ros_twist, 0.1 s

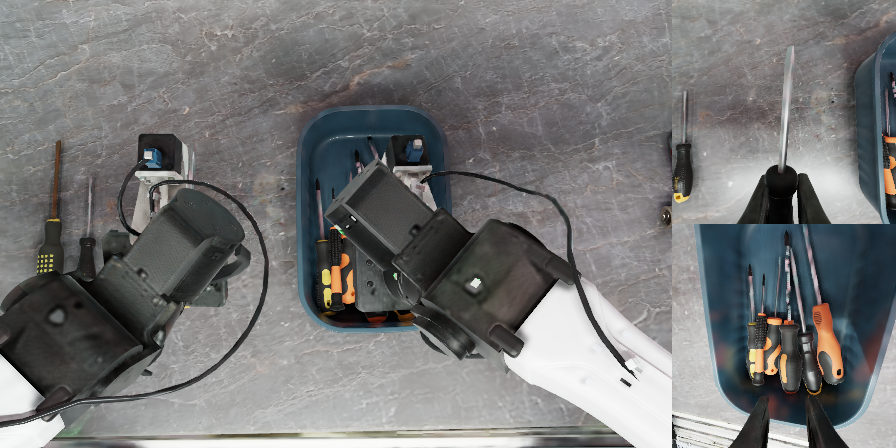R 223 -54 115, 16 18 -97, 6 -98 -17, 28. L 252 142 123, 47 -2 -88, -3 -100 1, 20. Camera 159 -1 777, 16 0 -99, -1 -100 0

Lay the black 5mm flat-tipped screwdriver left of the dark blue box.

right_twist: {linear: {x: -0.018, y: 0.128, z: -0.029}, angular: {x: 0.03, y: 0.14, z: 0.04}}
right_gripper: {position: 0.028}
left_twist: {linear: {x: -0.016, y: 0.157, z: -0.010}, angular: {x: -0.11, y: -0.19, z: 0.07}}
left_gripper: {position: 0.000}
